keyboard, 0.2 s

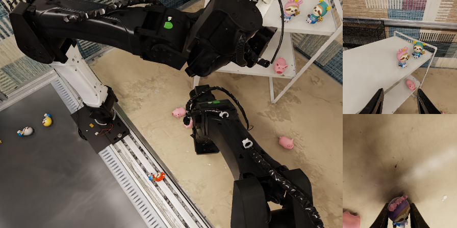R 104 679 211, 6 100 2, 8 2 -100, 31. L 187 330 353, 74 22 64, 66 -5 -75, 44. Camera 700, 0 91 42, 100 0 0

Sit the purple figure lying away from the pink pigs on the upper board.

R> x4 L> a24 f7 s9 k1 e3 j5
